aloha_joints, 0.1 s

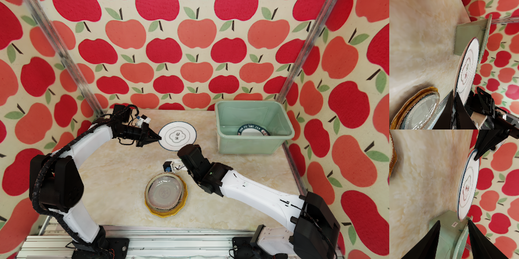R joints 51 82 59 -15 29 -71, 318 -37 194, 81 22 -54, 51 17 84, 50. L joints -8 106 85 -42 55 -34, 397 105 182, 13 -85 -51, 12 -49 86, 5. Camera -54 -55 793, 63 0 -77, 0 -100 0
[-0.137, 1.853, 1.490, -0.733, 0.966, -0.592, 0.05, 0.895, 1.433, 1.025, -0.256, 0.508, -1.234, 0.54]

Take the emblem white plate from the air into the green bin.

[-0.157, 1.889, 1.529, -0.682, 0.929, -0.613, 0.00, 0.905, 1.400, 0.991, -0.176, 0.467, -1.284, 0.54]
